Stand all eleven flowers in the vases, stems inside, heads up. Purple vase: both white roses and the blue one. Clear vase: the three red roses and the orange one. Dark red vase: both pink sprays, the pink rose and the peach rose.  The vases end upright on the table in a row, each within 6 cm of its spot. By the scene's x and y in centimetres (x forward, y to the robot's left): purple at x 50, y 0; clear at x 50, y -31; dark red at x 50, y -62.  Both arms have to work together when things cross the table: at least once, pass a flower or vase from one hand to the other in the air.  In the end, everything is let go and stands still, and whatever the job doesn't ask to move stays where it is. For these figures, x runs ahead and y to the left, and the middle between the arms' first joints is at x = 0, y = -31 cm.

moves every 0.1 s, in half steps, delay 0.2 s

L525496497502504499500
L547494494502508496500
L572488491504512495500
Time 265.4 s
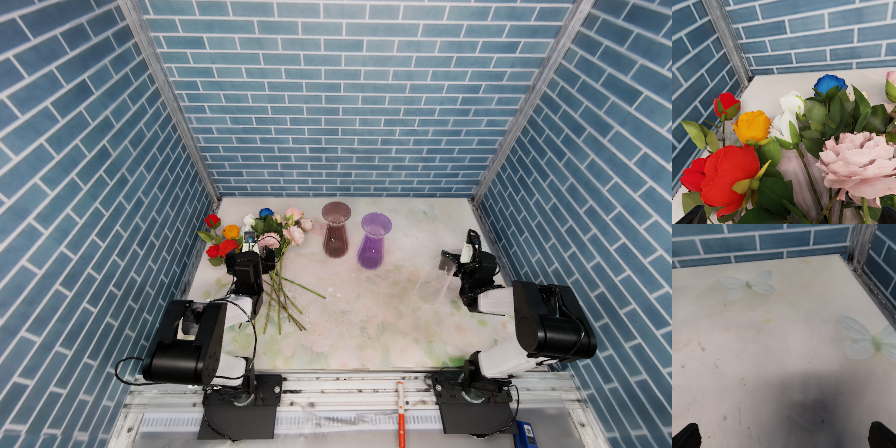C550 R606698385514543589599502484092 L430686382472530591595520523093

L580484489505512494500
L581484487505510494500
L555488488504504495500
L554488490503502493500
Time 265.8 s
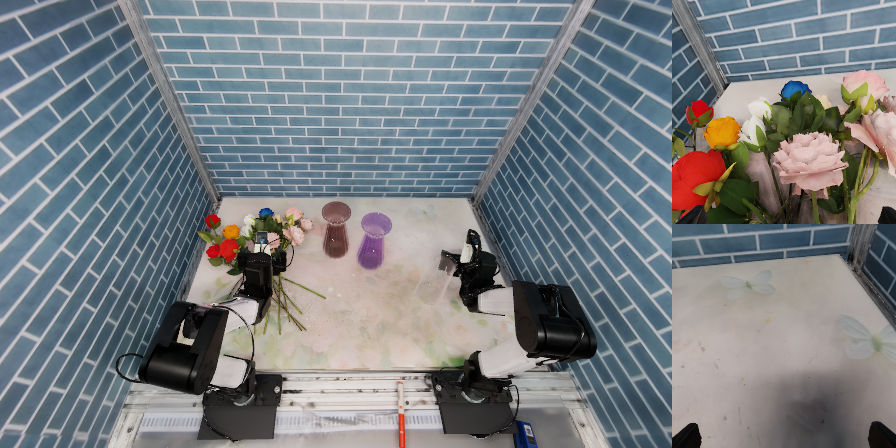C550 R606698385514543589599502484092 L443685382481529594597518514093

L556482490504502492500
L576476491506506491500
L559472498507504493500
L559468501509504492500
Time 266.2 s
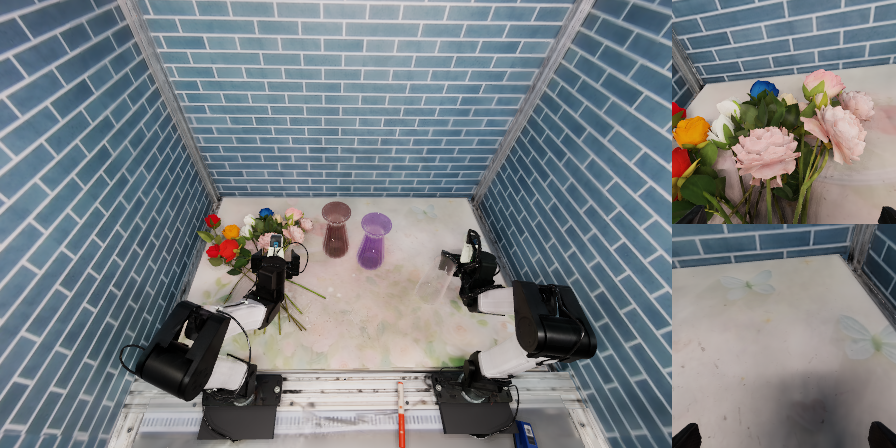C550 R606698385514543589599502484092 L455686379488530595598516508093

L563470500509504492500
L581470497507508493500
L563476500505504494500
L562480501505504494500
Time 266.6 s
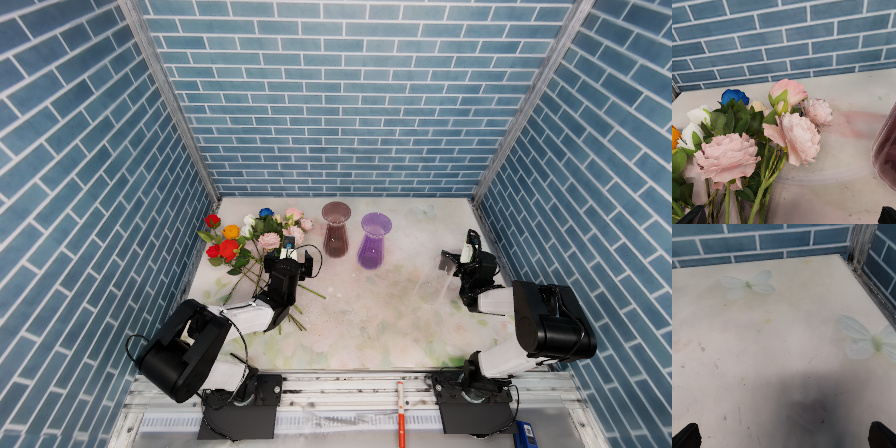C550 R606698385514543589599502484092 L466683377495528596599513501093

L563482500504504492500
L581480497504508492500
L566478500505506494500
L564478502505504494500
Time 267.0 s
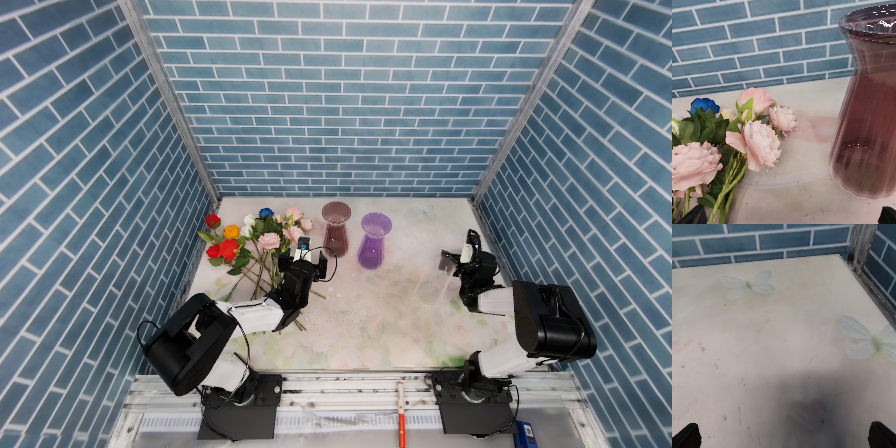C550 R606698385514543589599502484092 L478681376502527596599510495093

L568480499505504494500
L584476498506508491500
L568478499506506491500
L566478500506506491500
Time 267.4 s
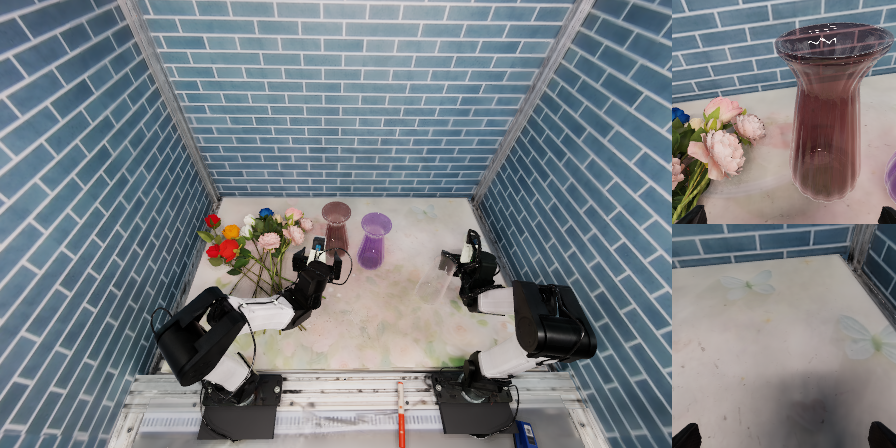C550 R606698385514543589599502484092 L490679375509525596599509488093

L570478500506506491500
L588474497508510490500
L572474499508508490500
L569474498508506490500
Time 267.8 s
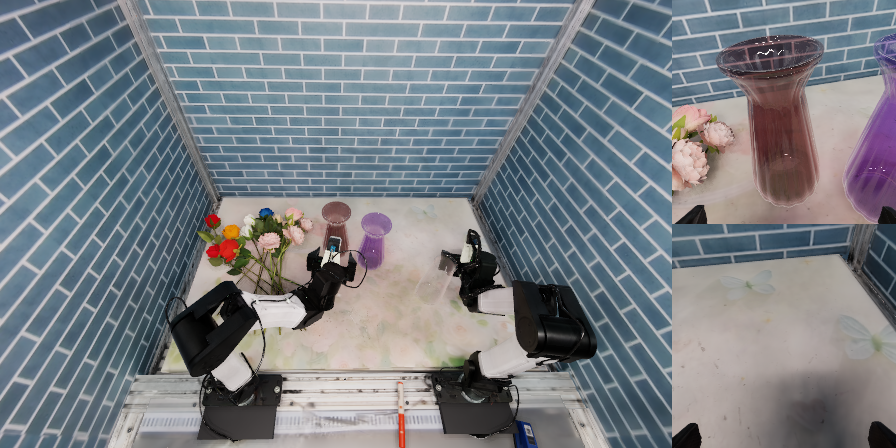C550 R606698385514543589599502484092 L502678374516524596598507482093

L566472500508506490500
L570472500506506488500
L563472500506506488500
L550476502506504491500
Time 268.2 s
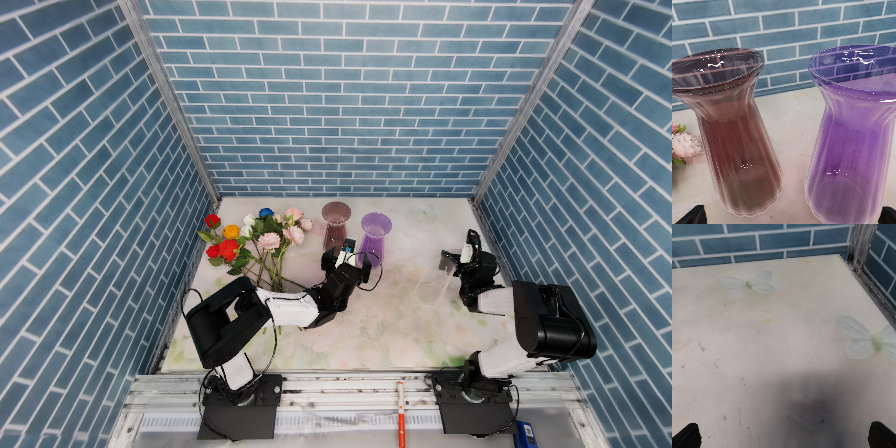C550 R606698385514543589599502484092 L515676373523522595597505475093

L542480500506502491500
L536482502504502492500
L533482502504502492500
L528482502504502492500
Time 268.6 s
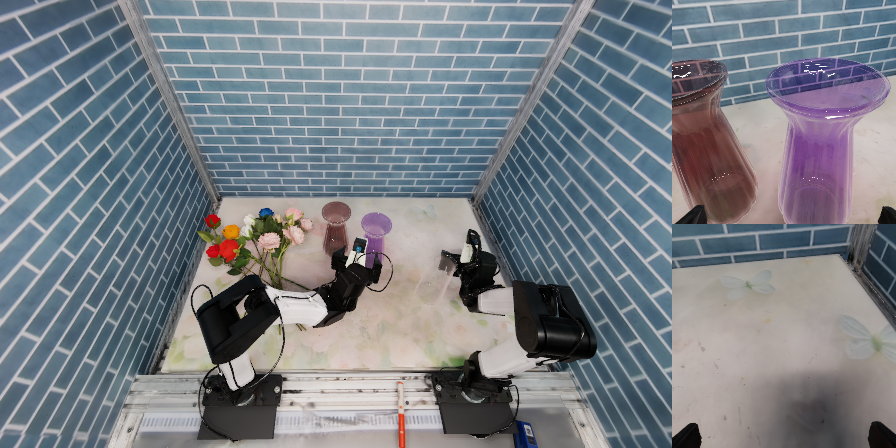C550 R606698385514543589599502484092 L521675372527521594596504472093

L528484502504502492500
L530484501504502492500
L532484500504502492500
L526482502504502492500
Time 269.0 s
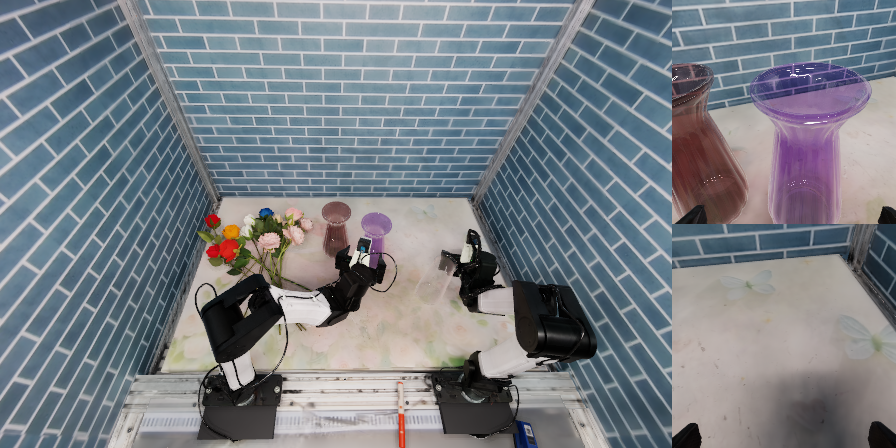C550 R606698385514543589599502484092 L523674372528520594596503471093

L518484502504500492500
L513484505504500492500
L512486504504500492500
L512486504503500493500
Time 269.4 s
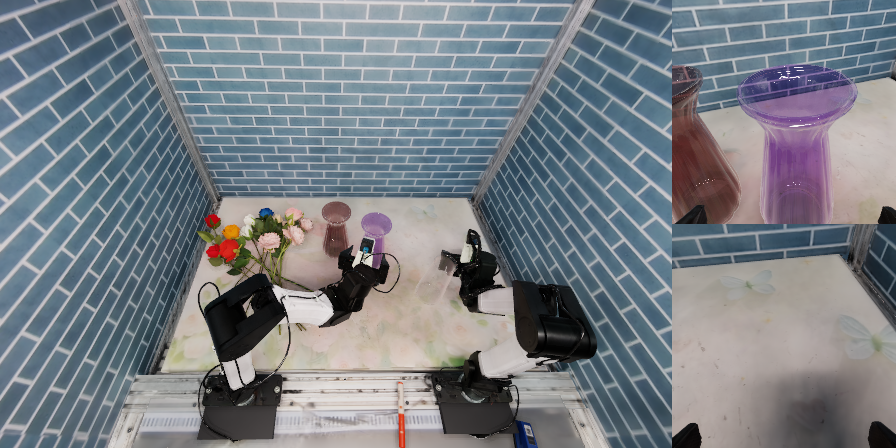C550 R606698385514543589599502484092 L525674372529520594595503470093

L512486504504500495500
L511488502
L508492502
L503496501
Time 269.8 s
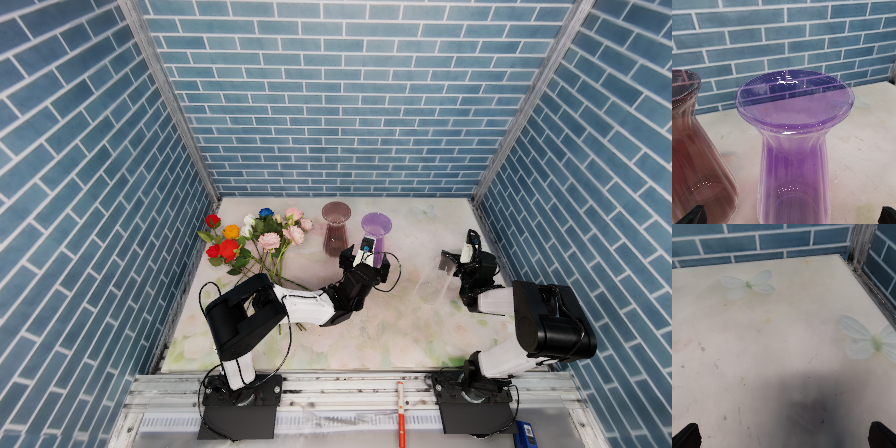C550 R606698385514543589599502484092 L526673372530519594595501470093

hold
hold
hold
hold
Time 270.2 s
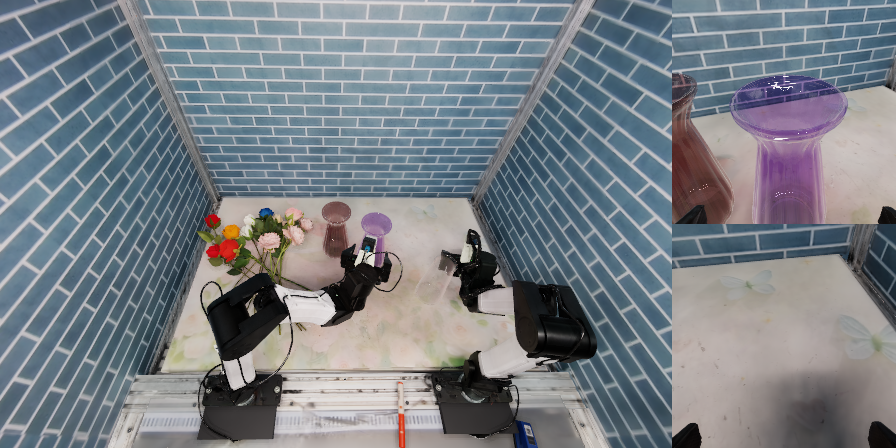C550 R606698385514543589599502484092 L527672372530517594595501470093

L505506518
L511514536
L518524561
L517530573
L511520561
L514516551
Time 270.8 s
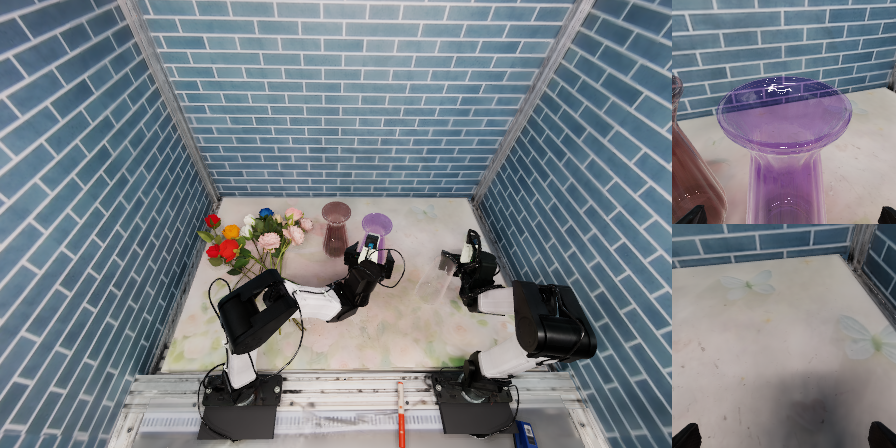C550 R606698385514543589599502484092 L530674377529517594596500470093

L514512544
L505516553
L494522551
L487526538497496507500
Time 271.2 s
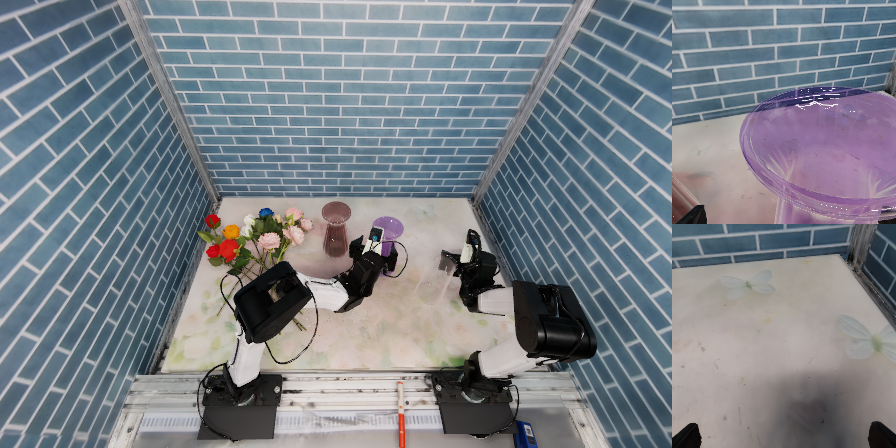C550 R606698385514543589599502484092 L535676384532516593595498468093

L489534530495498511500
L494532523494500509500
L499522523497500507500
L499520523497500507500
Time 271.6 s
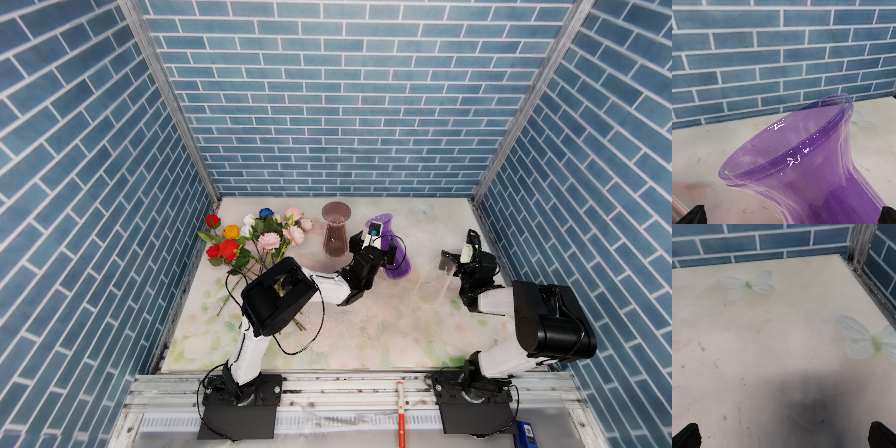C550 R606698385514543589599502484092 L534677390530515594595498470093

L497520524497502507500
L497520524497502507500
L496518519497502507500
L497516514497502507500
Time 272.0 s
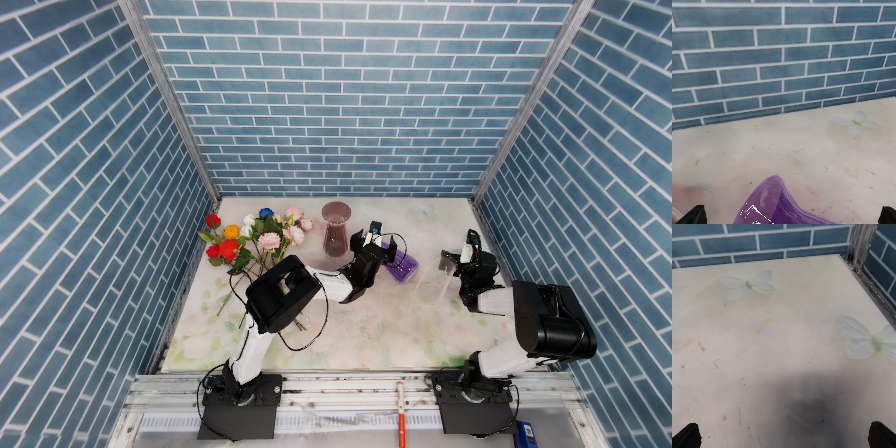C550 R606698385514543589599502484092 L535678393529515594596498471093

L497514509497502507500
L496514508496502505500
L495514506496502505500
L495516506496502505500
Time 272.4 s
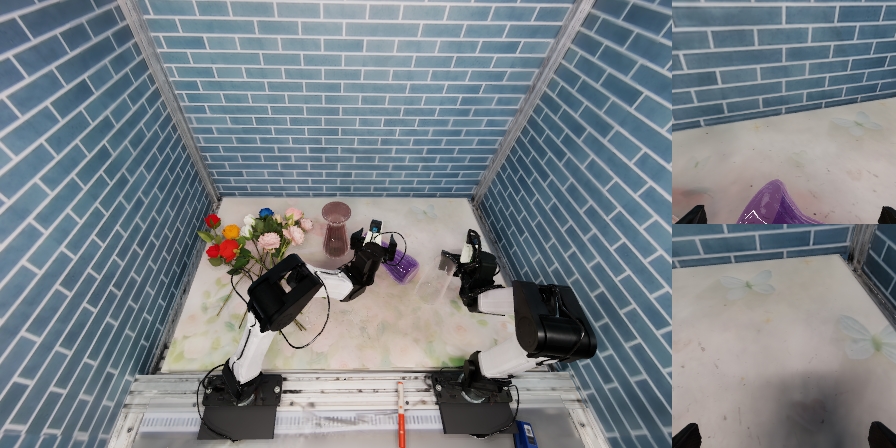C550 R606698385514543589599502484092 L535679394529515595596498471093

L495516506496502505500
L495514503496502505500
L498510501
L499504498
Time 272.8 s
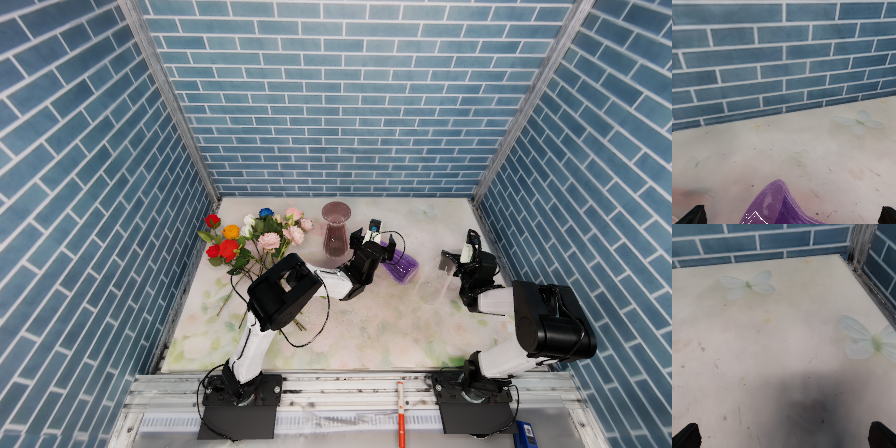C550 R606698385514543589599502484092 L535680395529516594596499470093

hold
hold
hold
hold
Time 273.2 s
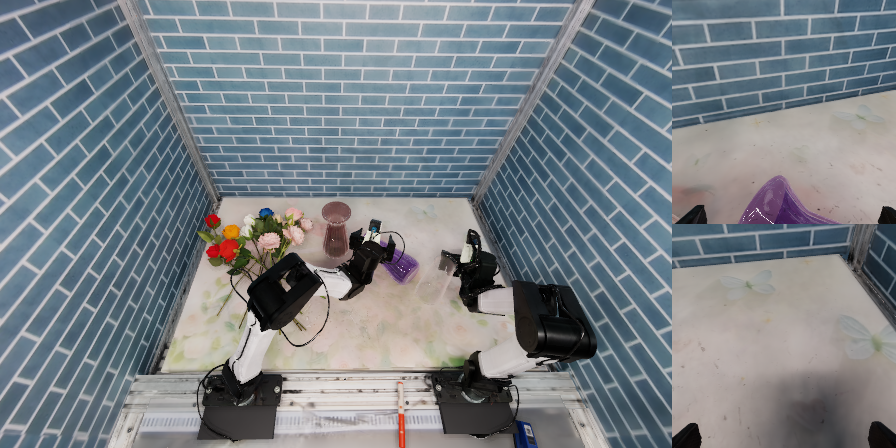C550 R606698385514543589599502484092 L535681395530518594595500470093

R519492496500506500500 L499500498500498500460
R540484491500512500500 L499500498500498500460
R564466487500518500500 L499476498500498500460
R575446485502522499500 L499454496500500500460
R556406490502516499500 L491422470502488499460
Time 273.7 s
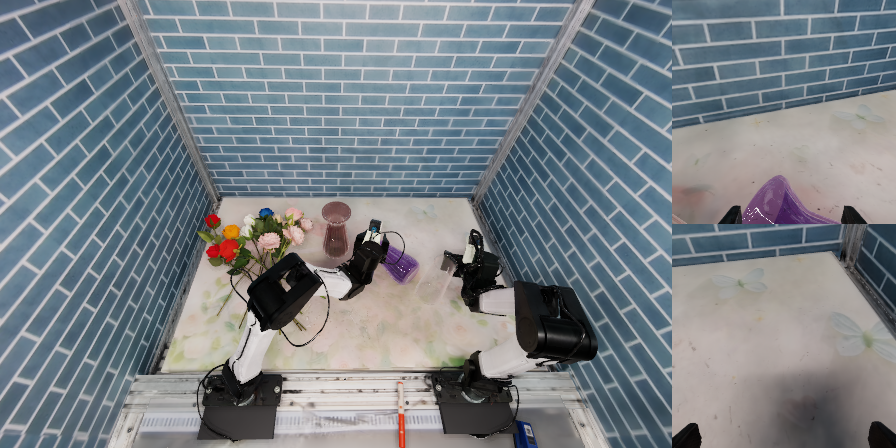C550 R610698384517544588598502480092 L535681395530518594595500470049

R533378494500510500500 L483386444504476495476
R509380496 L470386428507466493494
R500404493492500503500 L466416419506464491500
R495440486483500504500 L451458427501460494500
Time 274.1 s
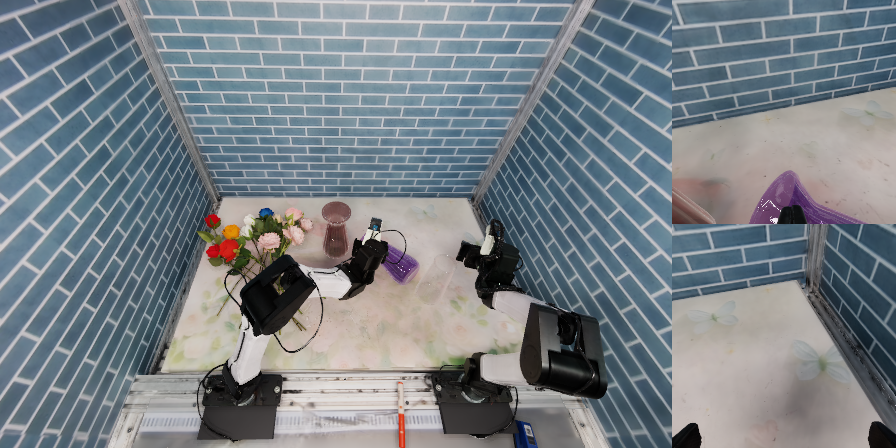C550 R619680384525538589596502472092 L533675391524520595597503475000

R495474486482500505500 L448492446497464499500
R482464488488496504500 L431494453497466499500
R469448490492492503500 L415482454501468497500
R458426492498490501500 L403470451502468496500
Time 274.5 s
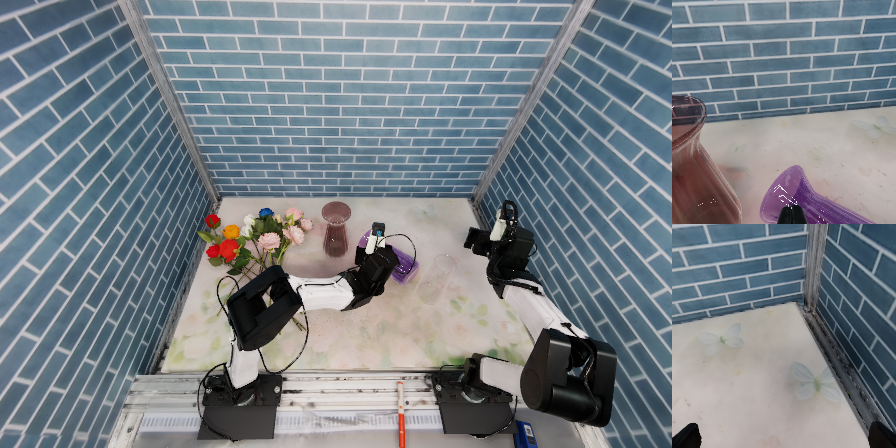C550 R619667384525540588596502472092 L530668381511518598599502488000

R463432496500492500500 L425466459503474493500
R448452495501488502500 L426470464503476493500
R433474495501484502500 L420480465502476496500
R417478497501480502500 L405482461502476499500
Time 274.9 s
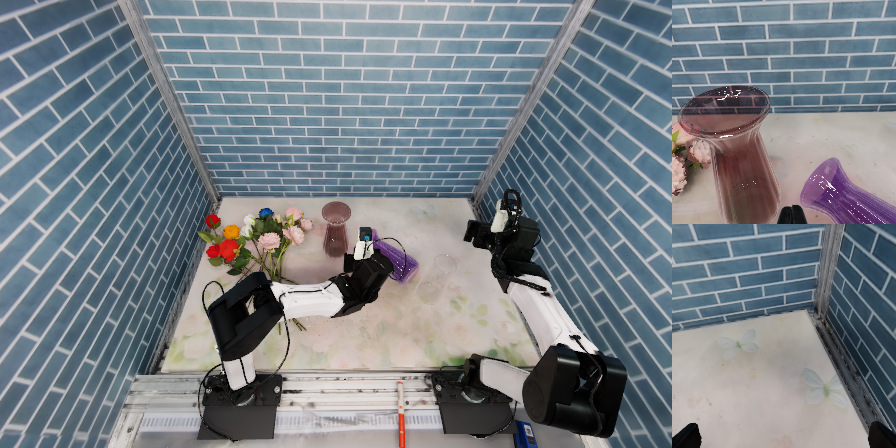C550 R613657384520540590597502477092 L518665375499518598600501501000

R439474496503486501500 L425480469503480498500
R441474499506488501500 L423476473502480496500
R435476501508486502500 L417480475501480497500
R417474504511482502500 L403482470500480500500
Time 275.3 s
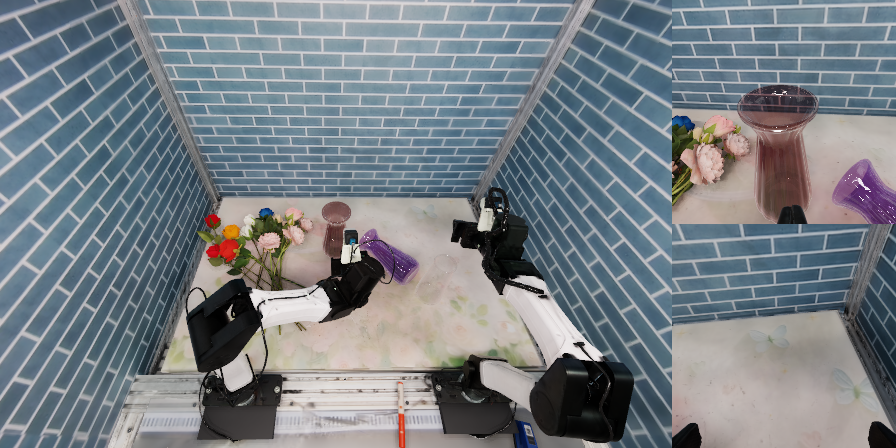C550 R601656384509541591599502489092 L506662371490518598599501510000

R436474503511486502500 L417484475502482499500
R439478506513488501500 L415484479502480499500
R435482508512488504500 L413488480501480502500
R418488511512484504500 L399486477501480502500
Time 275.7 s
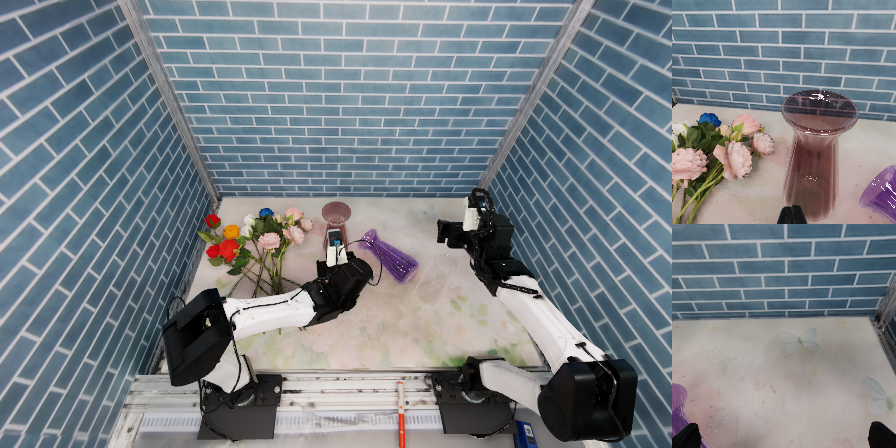C550 R589655384500539592600502500092 L497660367484518597599500516000

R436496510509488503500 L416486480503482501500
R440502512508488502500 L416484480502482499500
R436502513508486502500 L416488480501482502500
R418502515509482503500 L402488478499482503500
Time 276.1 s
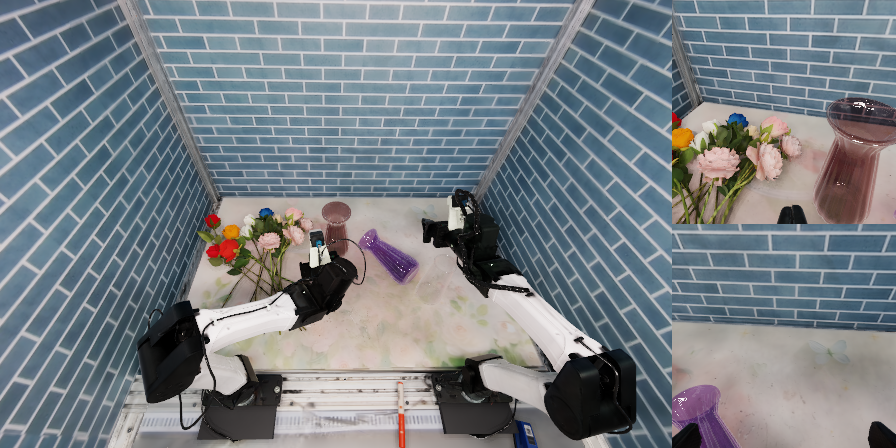C550 R577654385490535593599502510092 L485657365477518596597499523000

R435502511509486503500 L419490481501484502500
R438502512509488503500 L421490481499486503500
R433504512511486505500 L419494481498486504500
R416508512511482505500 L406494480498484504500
